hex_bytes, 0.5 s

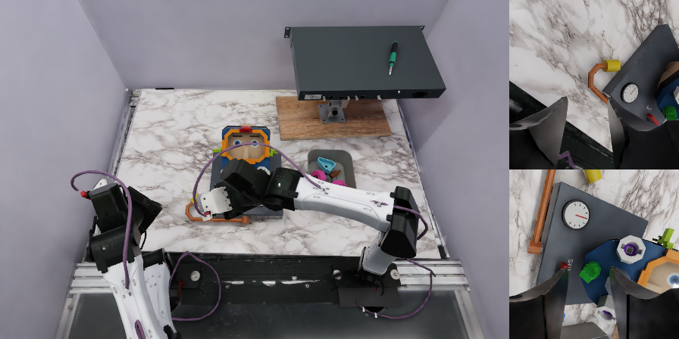R -52 763 354, -57 78 26, -31 -50 81, 45. L -282 759 301, -15 73 67, 63 -45 63, 44. Camera 956, 0 87 49, 100 -1 0

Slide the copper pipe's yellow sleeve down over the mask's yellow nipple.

8E088AAB18D97516B27DC8336507DE9E987873D836
